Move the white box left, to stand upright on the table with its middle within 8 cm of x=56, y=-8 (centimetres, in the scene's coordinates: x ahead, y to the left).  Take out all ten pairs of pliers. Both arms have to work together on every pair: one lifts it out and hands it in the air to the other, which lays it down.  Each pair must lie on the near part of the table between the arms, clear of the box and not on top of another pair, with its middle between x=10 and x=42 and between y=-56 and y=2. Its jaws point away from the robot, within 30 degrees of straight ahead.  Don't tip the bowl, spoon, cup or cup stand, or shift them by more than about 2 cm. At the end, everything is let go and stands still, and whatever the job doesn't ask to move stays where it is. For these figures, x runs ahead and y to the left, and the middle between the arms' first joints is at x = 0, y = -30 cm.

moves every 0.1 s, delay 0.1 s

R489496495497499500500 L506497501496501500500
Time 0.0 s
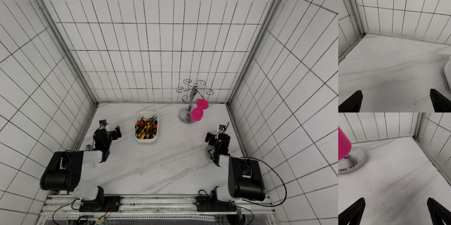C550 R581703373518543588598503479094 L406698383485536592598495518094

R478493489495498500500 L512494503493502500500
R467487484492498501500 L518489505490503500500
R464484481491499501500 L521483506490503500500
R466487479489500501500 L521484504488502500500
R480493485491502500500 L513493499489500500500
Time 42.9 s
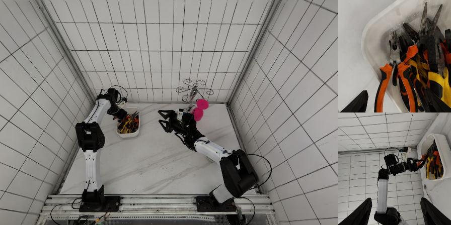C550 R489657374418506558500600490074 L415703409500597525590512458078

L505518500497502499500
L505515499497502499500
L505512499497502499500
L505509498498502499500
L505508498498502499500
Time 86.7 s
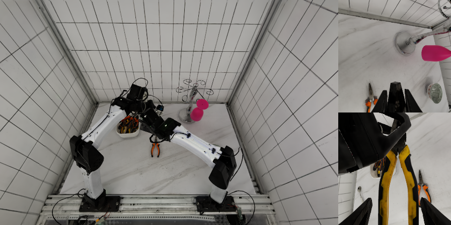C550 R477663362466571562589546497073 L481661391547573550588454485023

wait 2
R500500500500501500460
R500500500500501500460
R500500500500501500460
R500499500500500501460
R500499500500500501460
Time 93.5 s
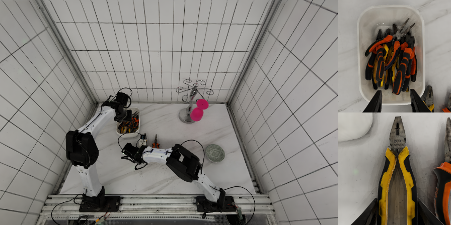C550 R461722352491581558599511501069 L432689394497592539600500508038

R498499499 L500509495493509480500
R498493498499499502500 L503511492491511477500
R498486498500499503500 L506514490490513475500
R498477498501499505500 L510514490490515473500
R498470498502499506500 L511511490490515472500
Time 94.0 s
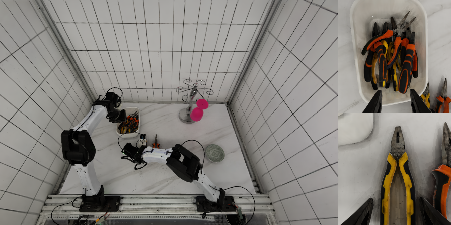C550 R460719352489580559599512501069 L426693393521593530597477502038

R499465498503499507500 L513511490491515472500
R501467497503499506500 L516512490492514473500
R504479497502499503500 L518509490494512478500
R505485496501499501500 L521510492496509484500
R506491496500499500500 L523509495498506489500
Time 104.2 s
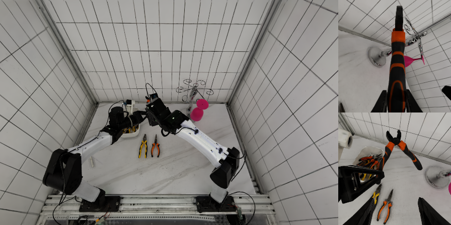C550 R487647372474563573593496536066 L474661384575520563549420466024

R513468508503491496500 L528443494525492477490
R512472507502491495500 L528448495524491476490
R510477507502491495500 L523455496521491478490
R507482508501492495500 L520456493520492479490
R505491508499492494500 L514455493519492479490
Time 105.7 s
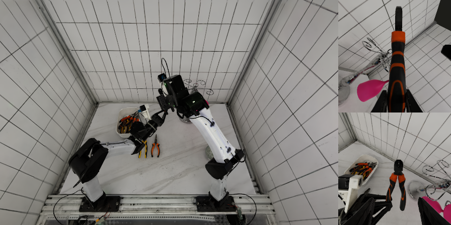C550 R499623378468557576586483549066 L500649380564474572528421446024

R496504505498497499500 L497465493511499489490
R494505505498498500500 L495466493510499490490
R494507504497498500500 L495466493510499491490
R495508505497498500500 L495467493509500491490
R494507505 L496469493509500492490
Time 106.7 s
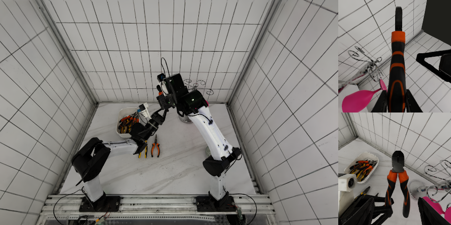C550 R498624380467559574585483551066 L499641378560461570522424439024

hold
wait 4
R496506510500498501500
R494510517499497502500
R492511521500496503500
R489511520500497503500
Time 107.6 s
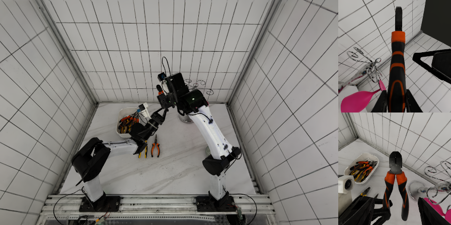C550 R499626383466560573584485552066 L499641378560461570522424439024

R488507516501497503500
R488504513502497503500
R490502512502498503500
R492500512503499503500
R494499509503499502500 L499498499
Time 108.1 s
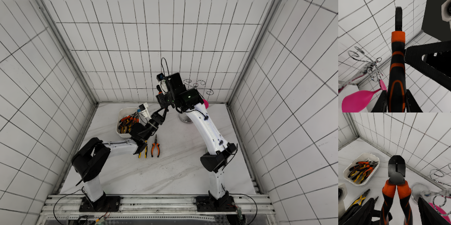C550 R496630387464561571583486554066 L499641378560461570522424439024

R493500509503499502500 L499498499
R494502509 L499498499
R493504511
R494505510
R495504508
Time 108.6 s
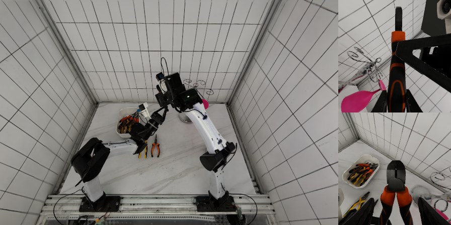C550 R495631390463559572583486554066 L499641378560461570522424439024

R496500505
R497496503
R497496503
R498496503
R498497502
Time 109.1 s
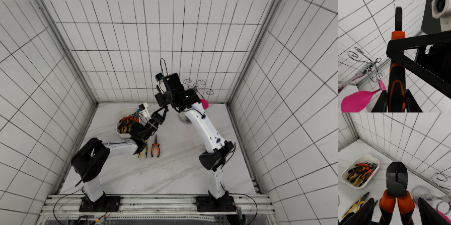C550 R494631391463559572583486554066 L499641378560461570522424439024

hold
hold
hold
hold
hold
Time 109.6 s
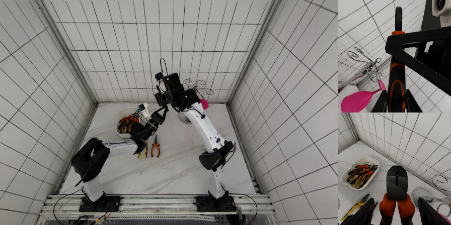C550 R494631391462558572583486554066 L499641378560461570522424439024

hold
R501500499499500500460
R501500499499500500460
R501500499500500500460
R501500499500500500460
R501500499500500500460
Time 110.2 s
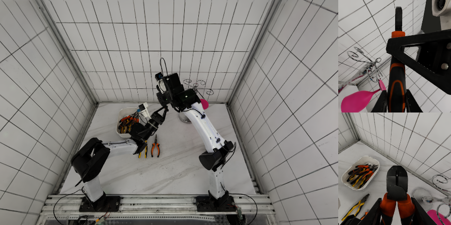C550 R494631391462558572583487554042 L499641378560461570522424439024

R501500499500500500460
hold
hold
hold
R501498499
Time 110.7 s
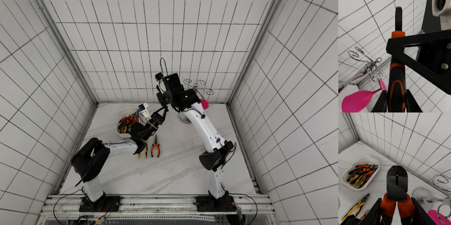C550 R494632391462558572583487554042 L499641378560461570522424439024

R501498499
R501498499
R501498499
R501498499
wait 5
L500498499501501500516
L500499499501501500516
L501499499501501500515
R499495501 L502505502
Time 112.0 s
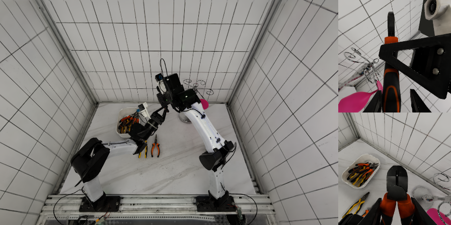C550 R494632390463560571583487555042 L499639377560459568520425437039

R498496502 L502506503
R498496502 L501506504497499501500
R498496502 L496510497
R498496502 L490514491
R498496502 L480521483497499503500
R499496502 L473525478496499504500
R499496502 L477523482496499504500
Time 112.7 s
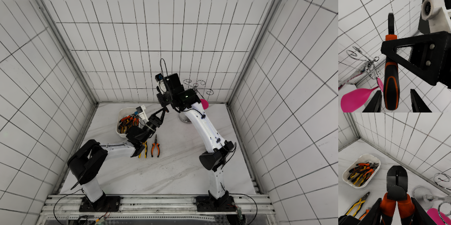C550 R494632390462560571582487555042 L494642371561460568520424438039

R501511499496504500490 L477524494493498509500
R504526495491508499490 L477528506489497514500
R505530494490509499490 L481531510488497515500
R506541490487511498490 L485537512485497518500
R505541485487511499490 L489546514483498520500
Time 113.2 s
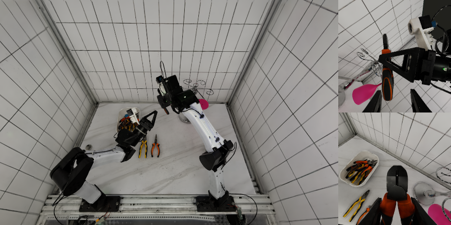C550 R495641391468566568586490550042 L484641369561465571526424440039

R504536482488511500490 L489551515481498521500
R504534480488512500490 L486551515481497522500
R504533481488513500490 L485551514480498522500
R505535481488513500490 L485547513481498522500
R506540480486513499490 L484544513482498521500
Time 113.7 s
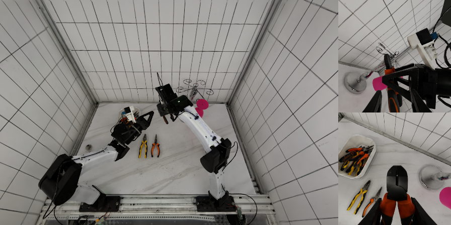C550 R496656386477577560591496541042 L478649374563489577543423454039

R508543479486513498490 L484540512483498520500
R508542479486513498490 L484539511483498520500
R508546477485513497490 L483538511483498520496
R507546477485513497490 L482538510483498520500
R507549477484513496490 L480538509483498520500
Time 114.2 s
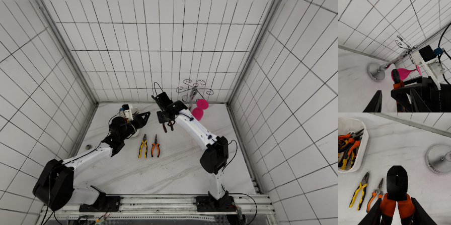C550 R497671380485585550596501528042 L472656378561511579558426465036

R508552477484513496490 L479538508483498520500
R508557477482512495490 L479537507483498520500
R507563476481512494490 L479536507483498519500
R505564476481511494490 L478539507483498519500
R506565474480511494490 L477543507482497520500
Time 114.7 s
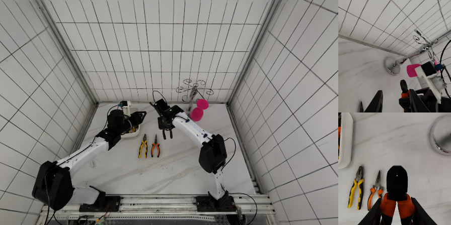C550 R499686376492592539599503515042 L465659382555531578571434475036

R505563474481511495490 L478547507481497520500
R505562476483510495490 L476549507479497521500
R505563477485508495490 L473548508479497522500
R506557479486506495490 L473545507481496521500
R505558481489504496490 L471547505480496522500
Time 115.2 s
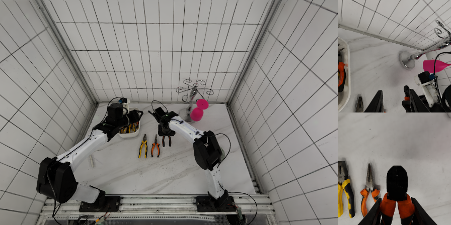C550 R499704372497596526600502504042 L458665386546550573583446486036

R505558483491503496490 L470549504479496523500
R506549484493502496490 L473545503481496520500
R505543486493501495490 L469546503480496522495
R505537486494501496490 L466547503478496523495
R506529486494501496490 L462547506477495526500
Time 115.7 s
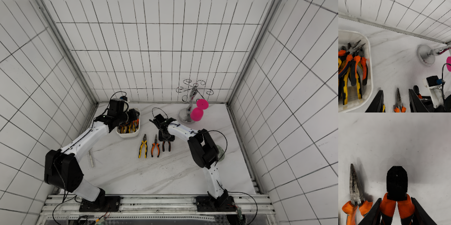C550 R498716372496597525600504502042 L451672390532568566592462495032

R508526483493501495490 L462548503476495526500
R509522482492501494490 L467545496479496522500
R509520482492501494490 L470543493480497520500
R510521481491501493490 L472539492481497518500
R510521480491500493490 L474535495483497517500
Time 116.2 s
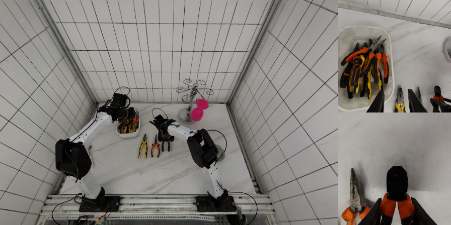C550 R498718372495596526600505501042 L443678394515581557598480503032

R510519481492500494490 L475534494484497515500
R509512484493500495490 L477533492484497514500
R506504490496500497490 L480530492486497512500
R503500497 L481529493487498511500
L481529492487498511500
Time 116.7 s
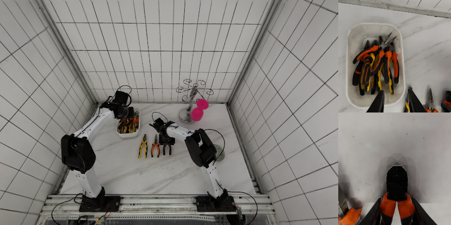C550 R501723367501598519600499501042 L439681396506586551599490505032

L481529494487498511500
L481528494487497511500
L484527492488498510500
L485525490489498508500
L487524490489498507500
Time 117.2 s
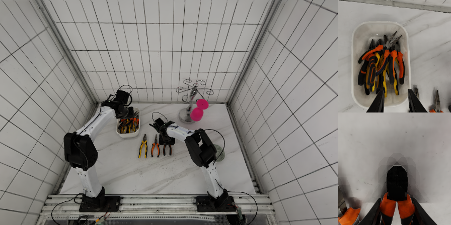C550 R501723367501598519600499501042 L437683396501587548600495506032

L488523491490498507500
L488523491490498506500
L488524491490498506500
L490522492491499505500
L493514493494499504500
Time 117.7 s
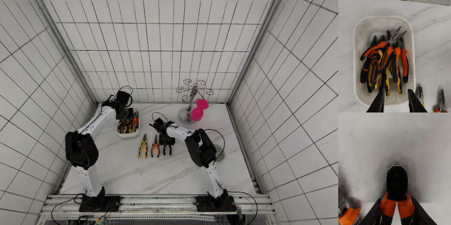C550 R501723367501598519600499501042 L435688395497590543600499508032

L496505496497500502500
L499499498
hold
L501498501
L501498502
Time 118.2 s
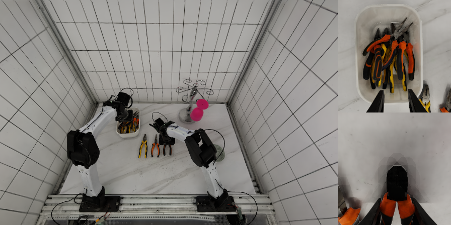C550 R501723367501598519600499501042 L434689394495592540600502508032

L501498501
hold
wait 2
R499499500500500500518 L502509503496499499500
R499499501500500500518 L504518505492498499500
R499499501500500500517 L506533507486497498500
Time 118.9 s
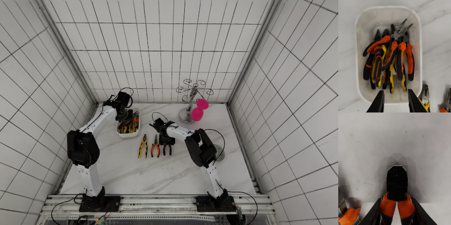C550 R501723367501598519600499501058 L434689396495592539600502508032

L507546504481496497500
L506543499481495497500
R500491500502500501500 L503541497486496497500
R501482499503500502500 L501538496491496498500
R500468499506500504500 L500534498495497498500
